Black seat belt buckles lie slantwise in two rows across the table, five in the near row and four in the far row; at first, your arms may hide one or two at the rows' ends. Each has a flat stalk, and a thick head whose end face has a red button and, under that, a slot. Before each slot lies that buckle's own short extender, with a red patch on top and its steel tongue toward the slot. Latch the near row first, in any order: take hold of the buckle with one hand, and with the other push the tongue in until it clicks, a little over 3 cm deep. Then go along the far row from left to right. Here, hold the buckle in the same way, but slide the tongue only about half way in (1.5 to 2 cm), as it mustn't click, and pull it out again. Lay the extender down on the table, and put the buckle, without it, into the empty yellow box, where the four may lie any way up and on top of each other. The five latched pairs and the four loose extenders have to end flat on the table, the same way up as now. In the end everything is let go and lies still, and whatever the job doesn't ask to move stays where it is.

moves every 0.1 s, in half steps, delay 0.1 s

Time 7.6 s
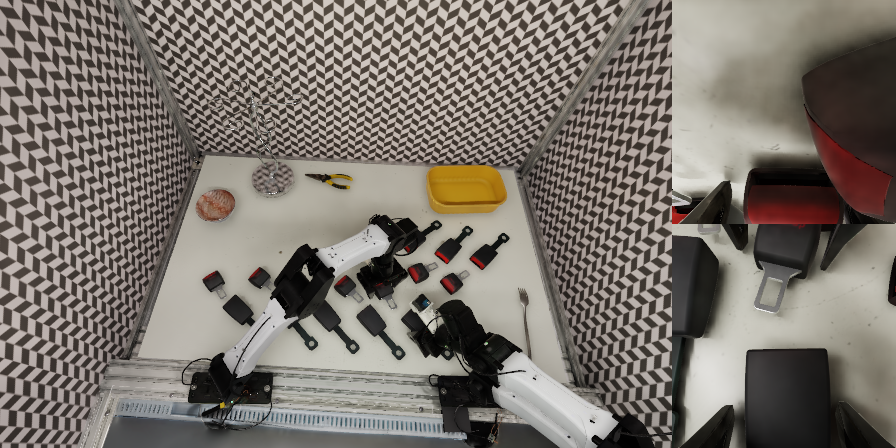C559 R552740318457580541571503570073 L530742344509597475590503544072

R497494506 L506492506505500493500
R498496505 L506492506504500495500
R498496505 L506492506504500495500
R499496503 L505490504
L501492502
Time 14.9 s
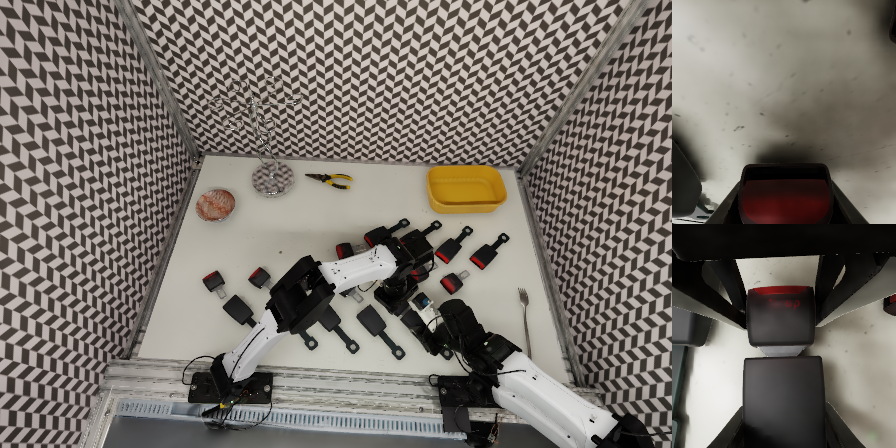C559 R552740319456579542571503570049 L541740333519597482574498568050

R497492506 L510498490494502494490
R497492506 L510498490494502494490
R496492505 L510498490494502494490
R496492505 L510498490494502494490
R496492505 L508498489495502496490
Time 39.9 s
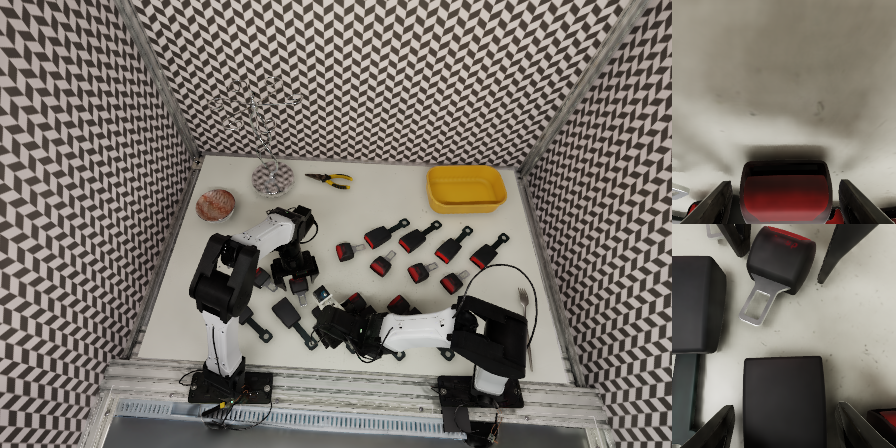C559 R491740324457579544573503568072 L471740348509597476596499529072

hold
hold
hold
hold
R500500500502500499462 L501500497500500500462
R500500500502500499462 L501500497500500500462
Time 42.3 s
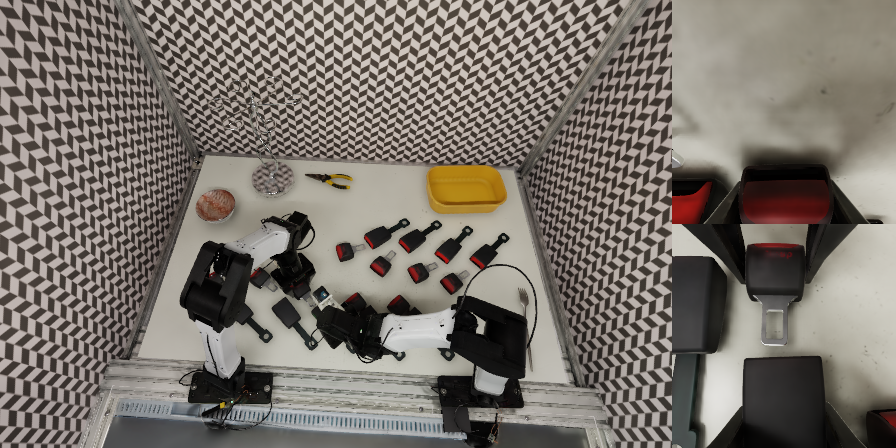C559 R491740324457579544573502568049 L472741345516597480576501565050

L509496504504496495490
L507496505504496495490
L507496505
L505496504
L505496504
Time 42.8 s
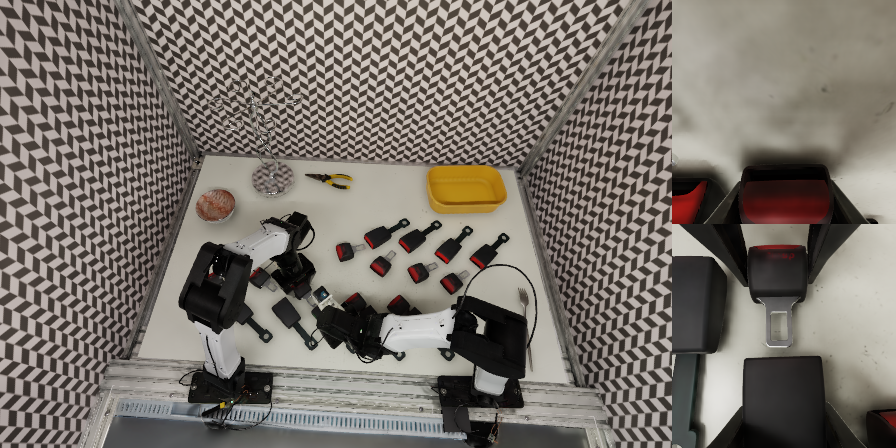C559 R491740324457579544573502568049 L473741346518597481575499567050

L501496502
L498496501
L497496499
L497496499
L497496499
L497496499
L497496499
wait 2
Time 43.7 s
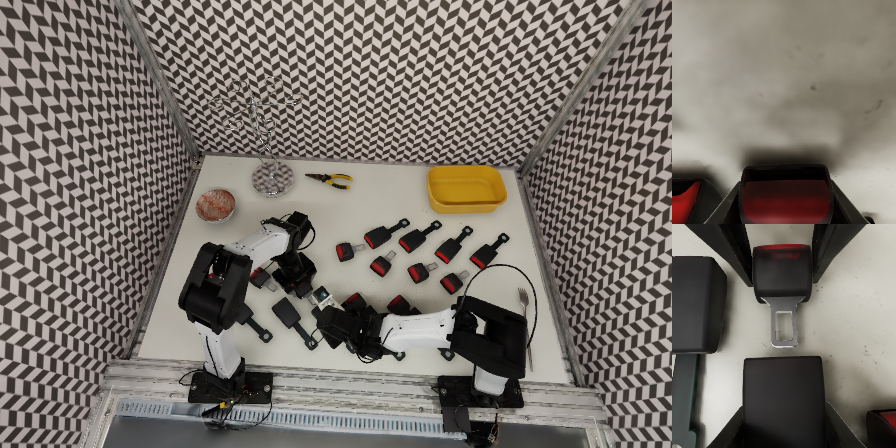C559 R491740324457579544573502568049 L474740346518597482575498567050

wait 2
L501500497
L500500496503500501490
L503500494
L505500493
L510502492
L511504491
L513506490
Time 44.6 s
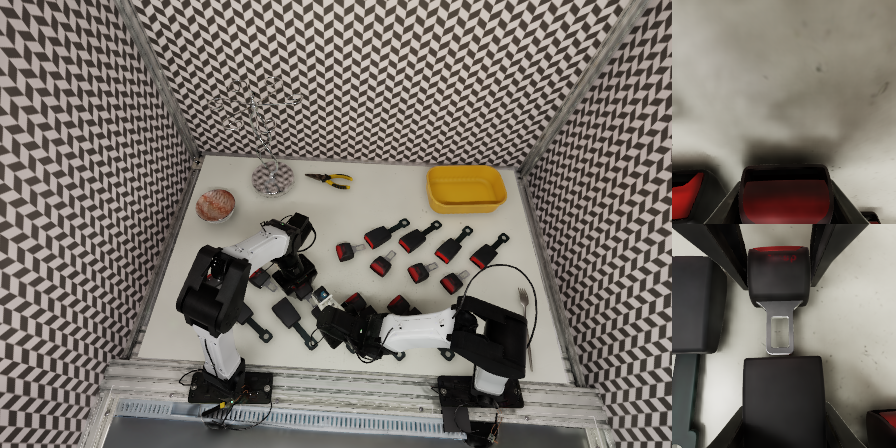C559 R491740324457579544573502568049 L474740344518597482575498566050

L514504492502498499490
L517502490497496495490
L518502488495496491490
L523502483492496490490
R500500500 L524500477492498490490
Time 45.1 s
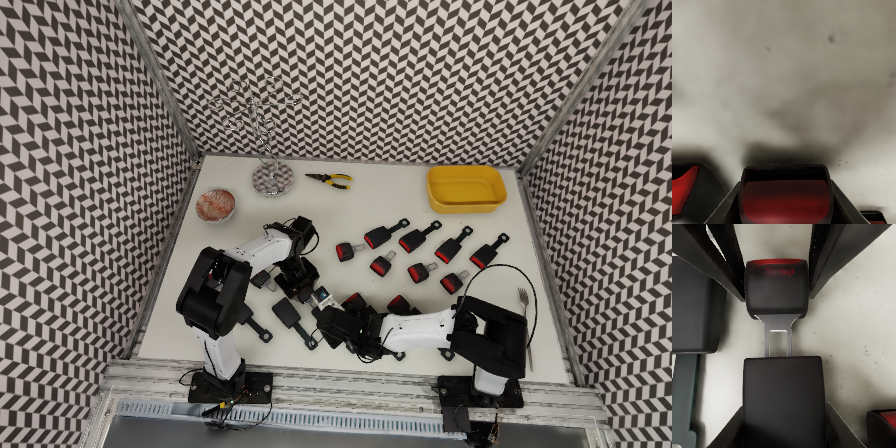C559 R491740324456579544573502568049 L476740342519596481575498566050

R499500503 L522500478493498492490
R497498504499500503490 L522498478493498492490
R497496504 L521498477494498494490
R495496503 L523498476494500494490
R495494503 L523498476494500494490
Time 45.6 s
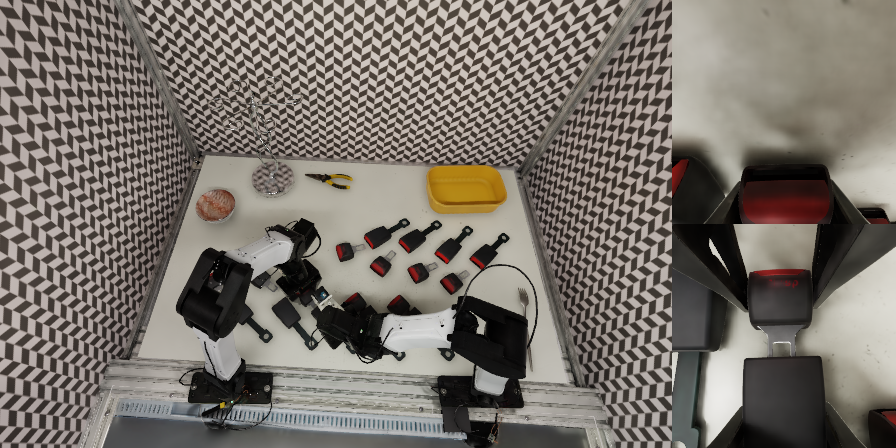C559 R491740323456579543572503569049 L477740340519596481574498567050

R494494506503502505490 L524498473492500493490
R492492507503502505490 L524498473492500493490
R492492507 L521498477493500492490
R492492507 L517498481493500492490
R492492507 L515498485494498494490
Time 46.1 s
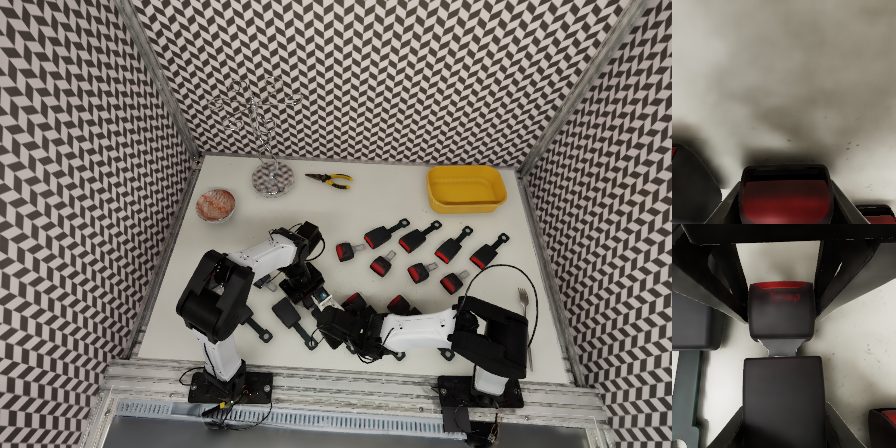C559 R491740323456579543572503569049 L479740338520596481575498566050

R492492507 L513498486494500494490
R492492507 L513498486494500494490
R492492507 L511498487494500494490
R492492507 L510496490495498496490
R492494507 L508496493
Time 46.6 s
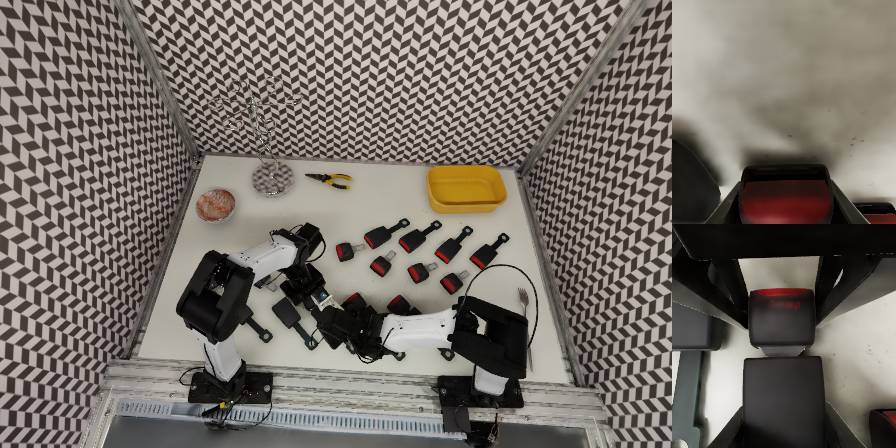C559 R491740323456579543572503569049 L480741337520596480575498566050

R492494507 L508496493
R494494506 L508496493
R494494506 L508496493
R492494507 L508496493
R494494506 L506496494
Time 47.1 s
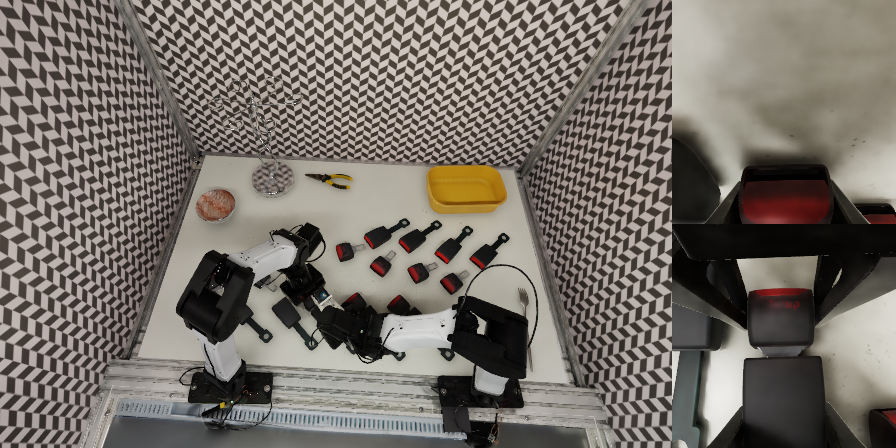C559 R491740323456579543572503569049 L480741337520596479574499567050

R494494506 L506498494
R493494504 L506496494
R494494506 L506498494
R493494504 L506498494
R493494504 L506498494
R493494504 L506498494
R493494504 L506498494
R493494504 L506498494
R497488502501500502516 L503492498499500498515
R500482500500500500516 L500488500500500500515
R502472499500500500513 L497478502501500502511
R510468494497498495500 L474482524510498513500
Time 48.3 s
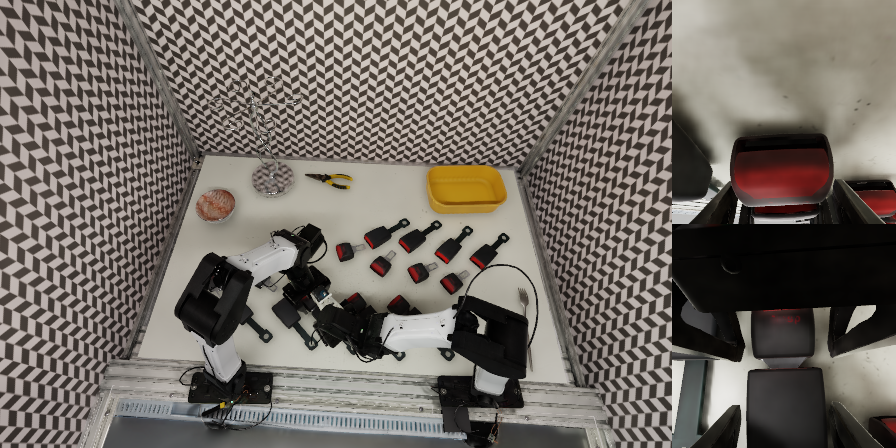C559 R490738324454576545573504569064 L484737333528593475574496567064

R511444491496498493500 L468462529511498516500
R513422490495498491500 L466444530512498518500
R507424492495498491500 L453446535513498520508
R503438489494498490500 L442460535512496521508
R489480488493500483500 L411490545510492526505
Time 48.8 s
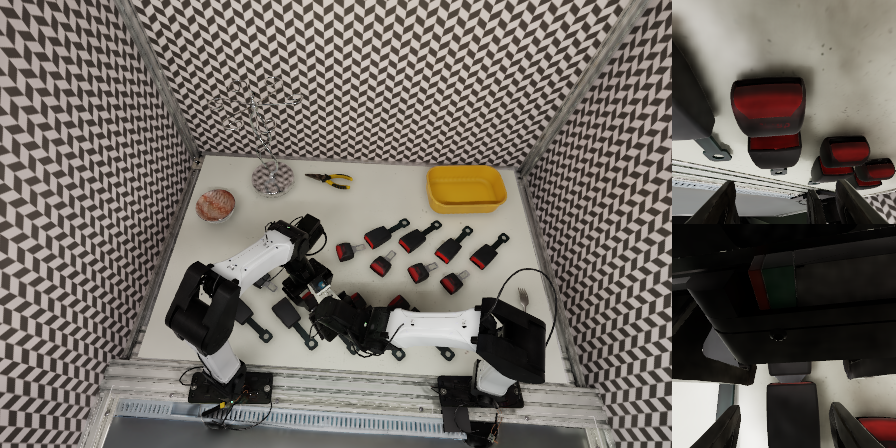C559 R486723326449572547573507568064 L485724333532592475574493567071

R476510486492504477500 L387510561511490528500
R479526487492504477500 L392518565514492529500
R471538482491504475500 L389520569517494530500
R466538480492504477500 L385520569518496529500
R447530484493506479500 L373522576518496531500
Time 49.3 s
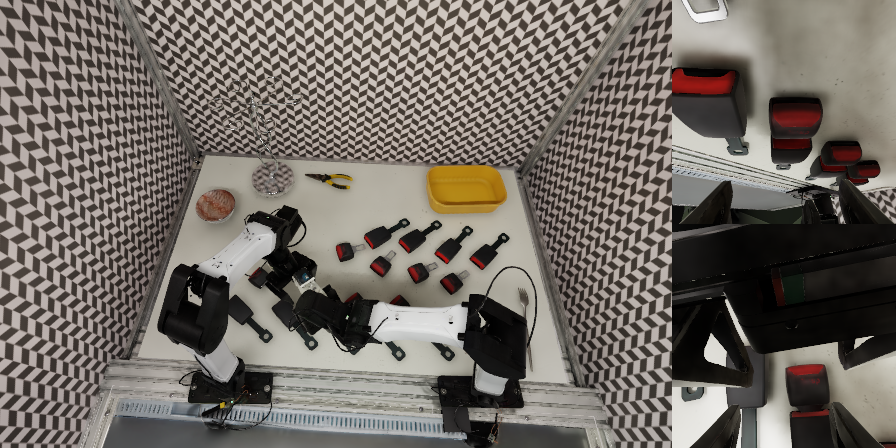C559 R475721328453573549576506565064 L474723338534591476567495574072

R470528483494504481500 L389522564516498532500
R485536481493504479500 L390524561514500533500
R494542481493504479500 L384528558511498533500
R486544483493502479500 L372530562510496534500
R495542478493500479500 L383532554508498535500
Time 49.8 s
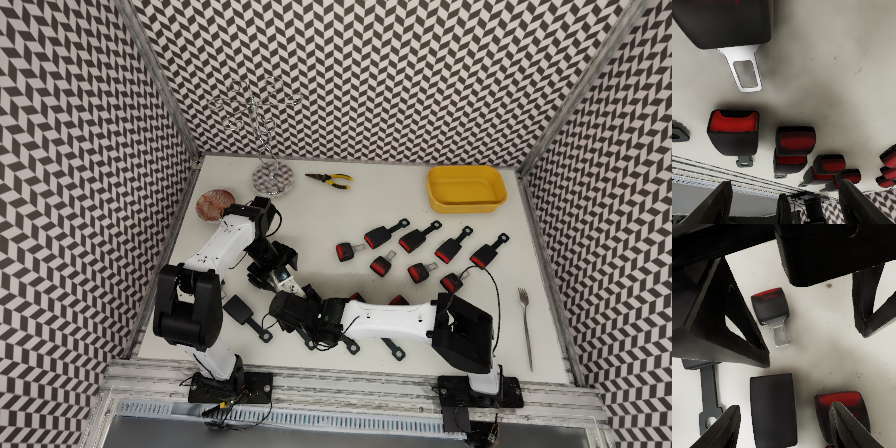C559 R464723330454573551579506562064 L461721346535592483562491578072

R507542476493498479500 L395536545506500536500
R516542475494498481500 L402540538505502534500
R517544477494498481500 L401540539503500535500
R514544476495498482500 L405540539502500533500
R514540476495498482500 L415536536504502532500
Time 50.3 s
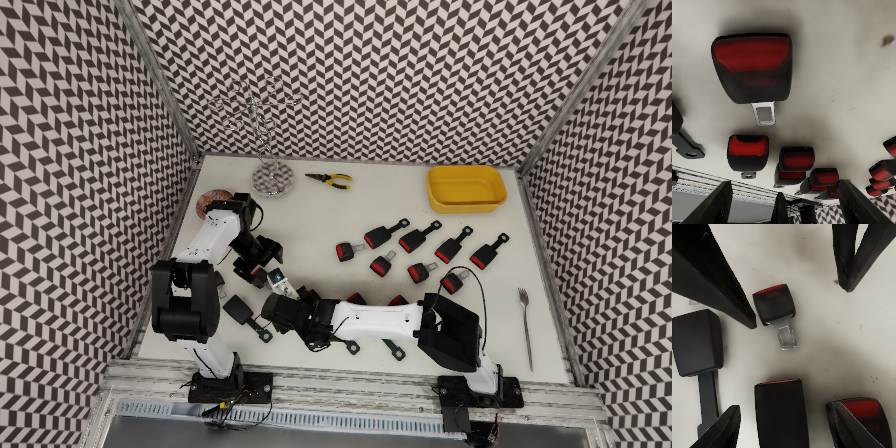C559 R463726330457575551579505561064 L453723350534593485559491580072

R514532476496496484500 L423540529504502532500
R514526476496496484500 L425544526504502532500
R515524478494496485500 L428548527502502533500
R517526477496496484500 L426554528502502533500
R517526477496496484500 L427556525502502533500
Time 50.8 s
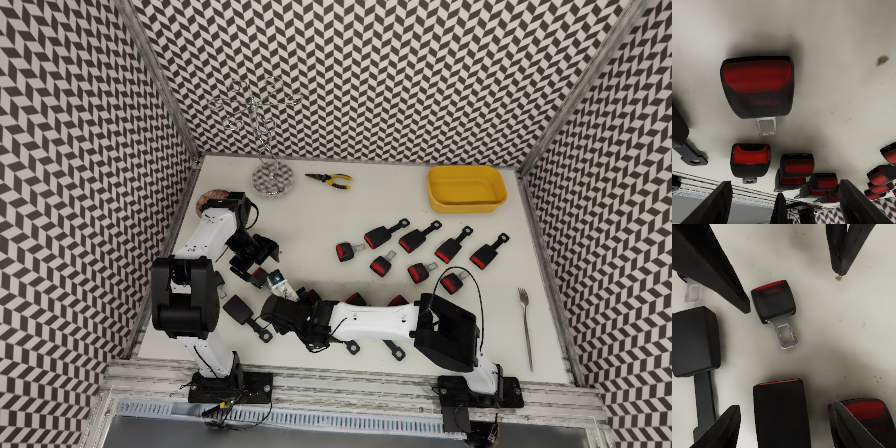C559 R462727330457574551579505560064 L452724351534593485559491580072

R516526480494496485500 L429552524504502532500
R517524486494498485500 L429550521502502533500
R516516491496500489500 L431546520502502533500
R510508494496500493500 L431544520502502533500
R505500497 L433542519502502533500
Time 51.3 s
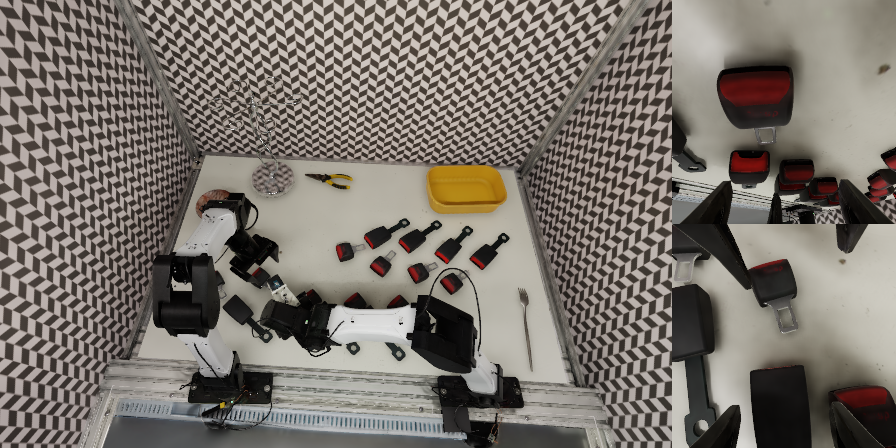C559 R465731327461578549579501561064 L451726352534593485559491580072

L432542517502502533500
R497496499 L437538514501502531500
R496496500 L448526509502502529500
R497498499 L460514506502504524500
R497498499 L469508501502504520500
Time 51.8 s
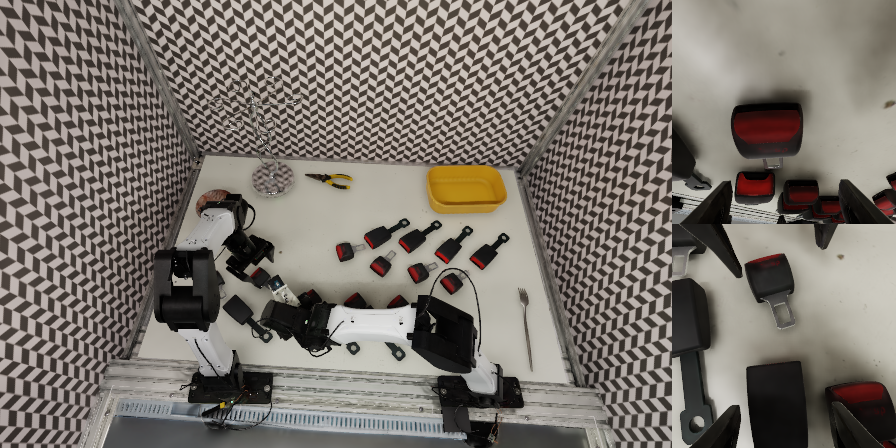C559 R465730327462579549579500561064 L446730354527595486560494580072

L475506500500502516500
L481504499500500512500
L487502498498500508500
L495500498
hold
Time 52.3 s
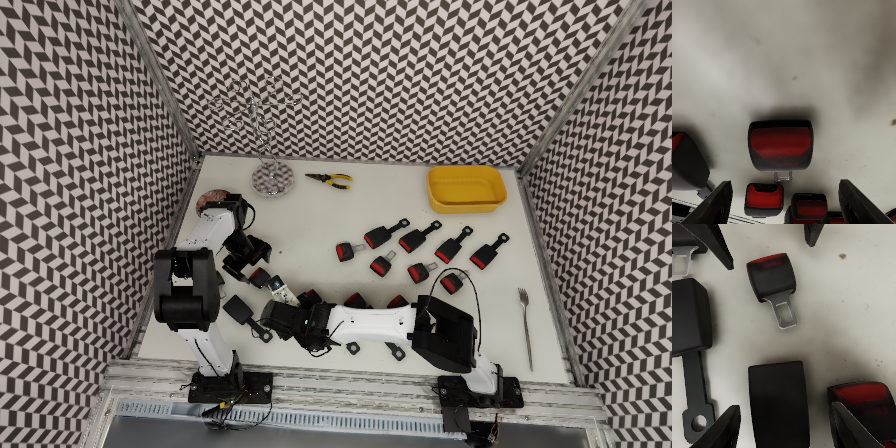C559 R465731327462579548579501562064 L443731354520597486561498579072

hold
L502496499
L502496499
L502496499
L502496499
L503496501
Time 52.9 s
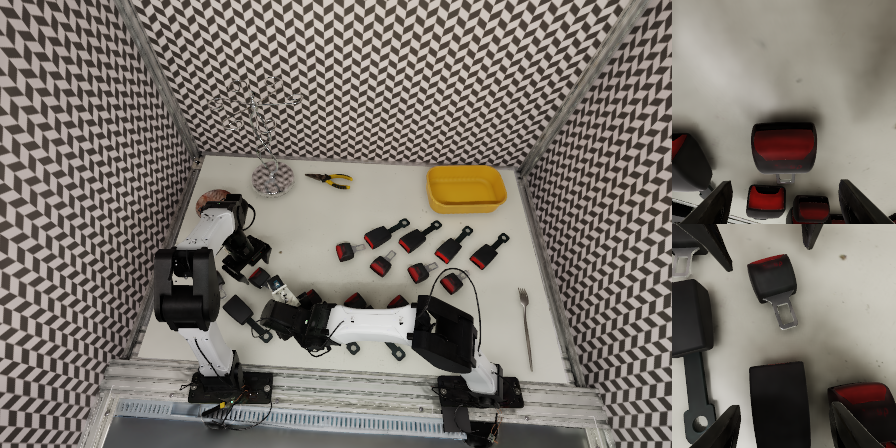C559 R464730327461579548579501562064 L443731354520597486561499579072

hold
hold
hold
hold
R500508500500498500500 L502510499
R499516498500496500500 L502518499
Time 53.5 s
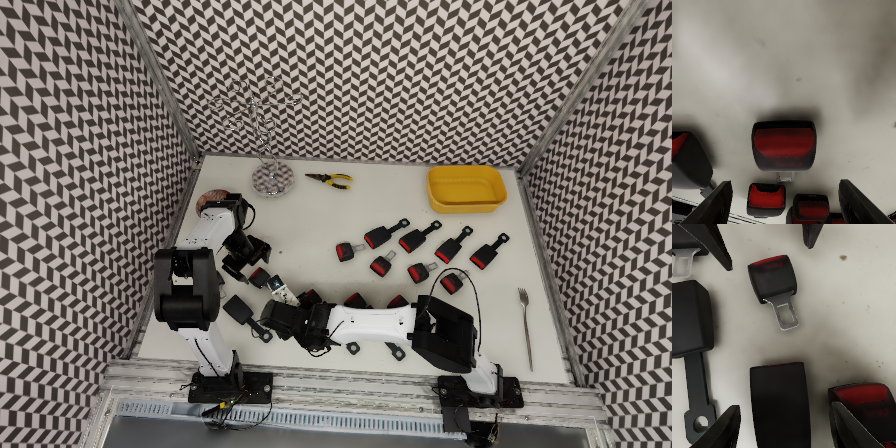C559 R464730327461579548579501562064 L443731354520597486561499579072

R501530497500492500500 L502530499
R500538496499492498500 L503538498499498498500
R501538497499490498500 L503540498
R497532499499492498500 L503534501
R499536498501492497500 L504528503
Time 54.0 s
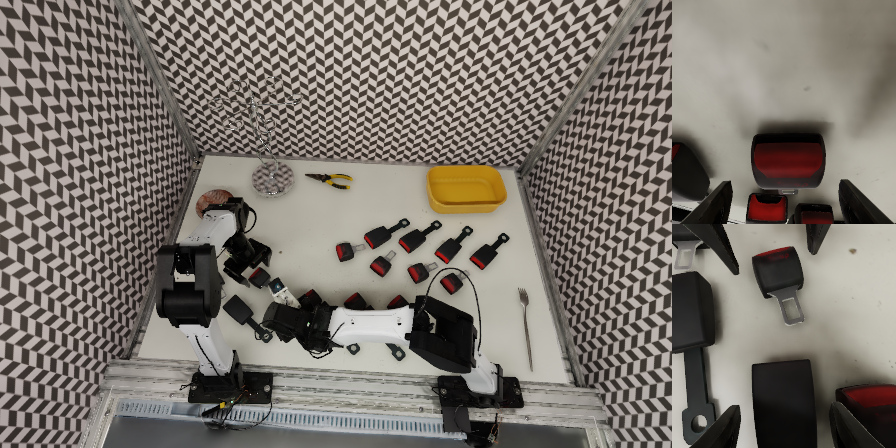C559 R464734326458578546577504564064 L443736353520597483561501579072

R499534498500492496500 L504522503
R502536499500492496500 L503524501
R502536499499492494500 L504526500
R503538498499494494500 L504526500502498499500
R503534498499494494500 L504522500
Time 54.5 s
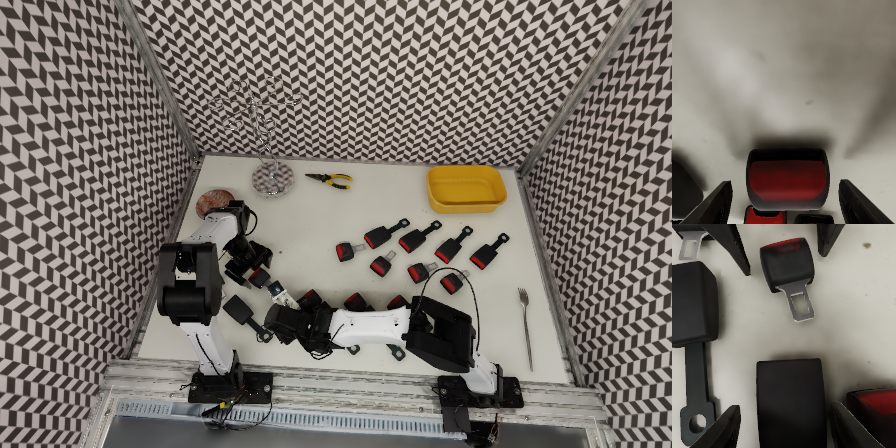C559 R463736325456578545575504566064 L443739354520597484560501580072

R504530500499496494500 L504516500
R505524502500496496500 L504512500
R505522502500498496500 L503510498
R508522502501498493500 L503510498
R508522502501498493500 L503508498
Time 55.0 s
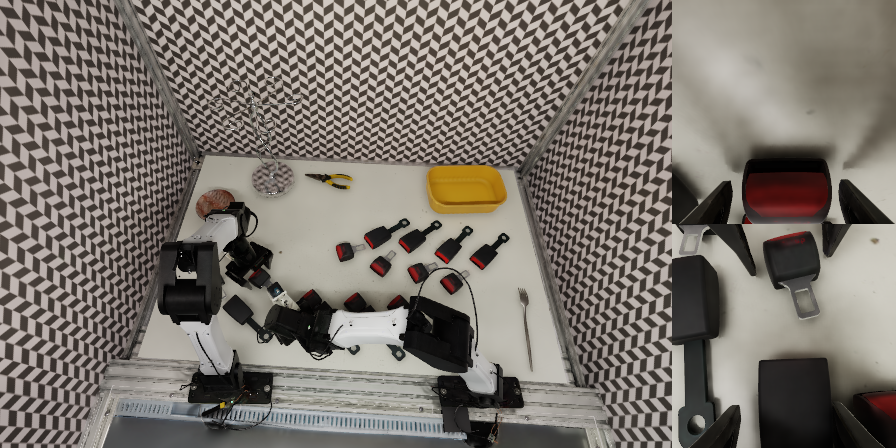C559 R463737325455578544574505567064 L443740354520597485560500580072

R508520502499498494500 L503504501
R505514502
R504508503
hold
hold
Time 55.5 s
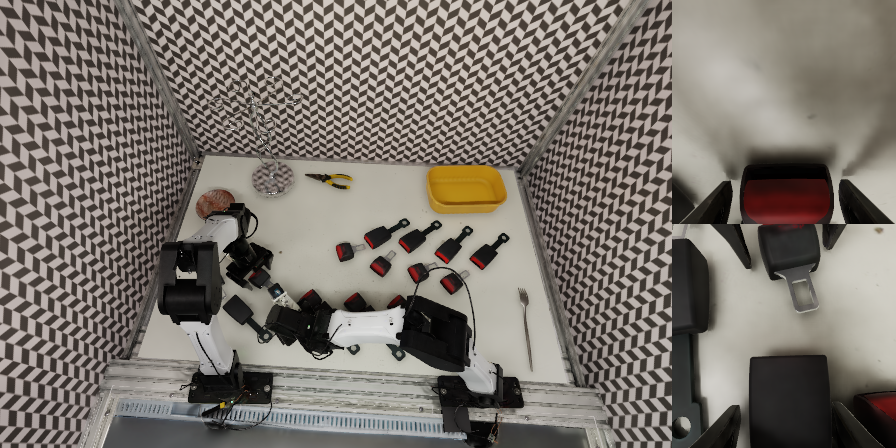C559 R464740325457579543573503568064 L443741354521597485559499580072

hold
R500500500500500500470 L499498498499500498462
R500500500500500500470 L499498498499500498462
R500500500500500500484 L499498498500500500480
R500500500500500500486 L501500497498502501485
R502500499500500500486 L501500497500500500485
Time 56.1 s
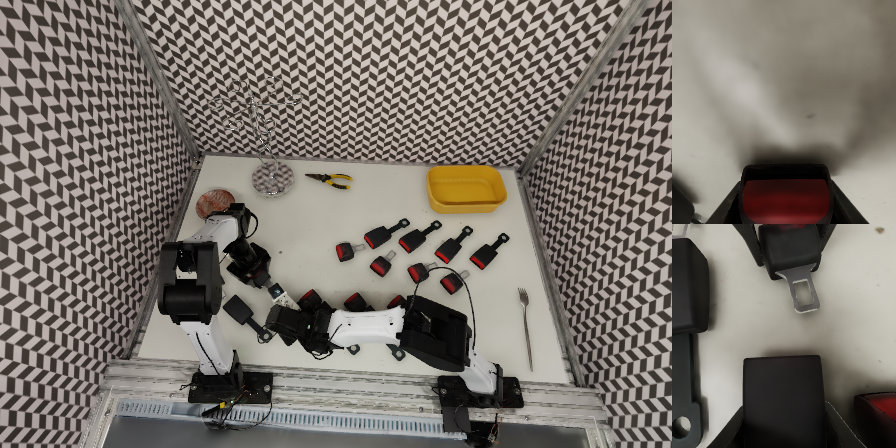C559 R464740325457579543573503568049 L443741354521597485559499580050

R500500500500500500486 L499498498500500500485
L499492498500502500490
L503484496
L508484489500512500490
L510484481500518500490
L511486475500524500490
L511488475503524501490
L510488476503522501490
L507488480503520501490
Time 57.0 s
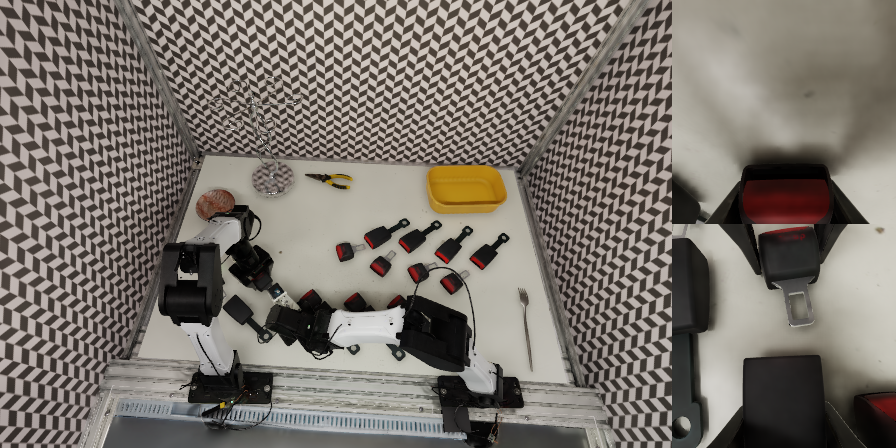C559 R464740325457579543573503568049 L445741351520596483567499574050

L506492483503518501490
L506496485503518501490
L504496486501514502490
L502496492501510502490
L501496493500506500490
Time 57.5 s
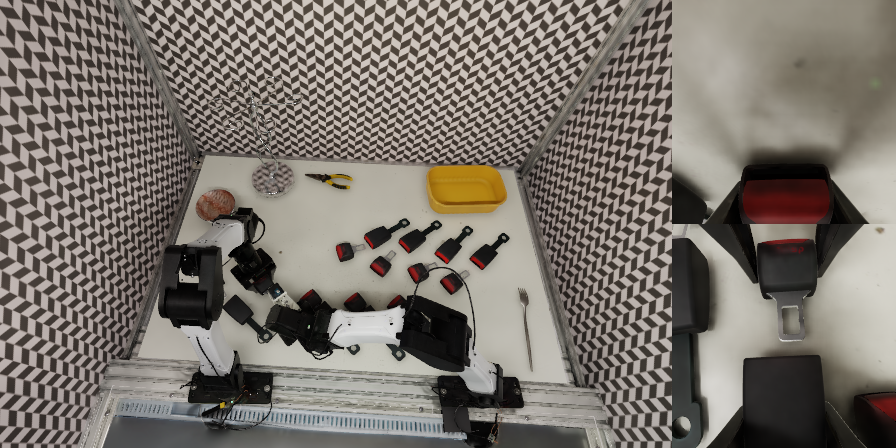C559 R464740325457579543573503568049 L446741349519597482573499568050

L501496493
L501496493
L501496493
L501496493
L499496494
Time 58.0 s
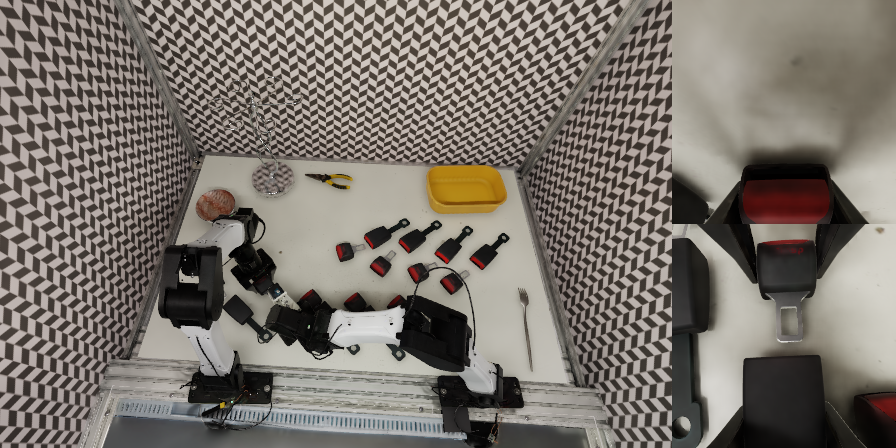C559 R464740325457579543573503568049 L446741349518597482574499567050

L500498496
hold
hold
hold
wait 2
L499498503
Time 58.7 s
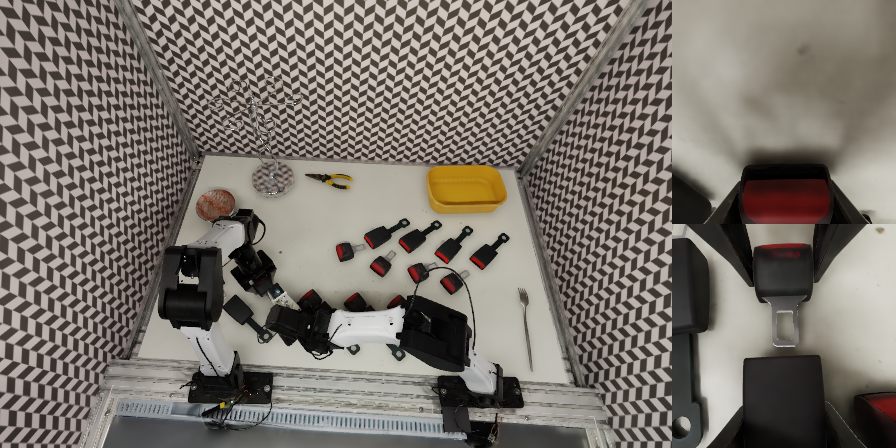C559 R464740325457579543573503568049 L446741347518596481574499567050

L500498504
L501498506
L501498506
L501496506505500502490
L502494503508500502490
L504496500508500502490
L504498495505498502490
L506504494
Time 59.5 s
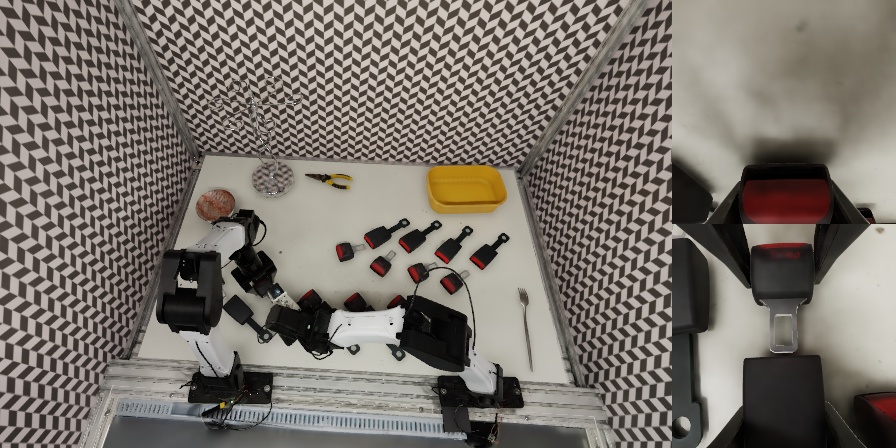C559 R464740325457579543573503568049 L447739346518597482575498566050

L506506494
L509506488500498500490
L514504483496496497490
L516502480492496493490
L519500476490494490490
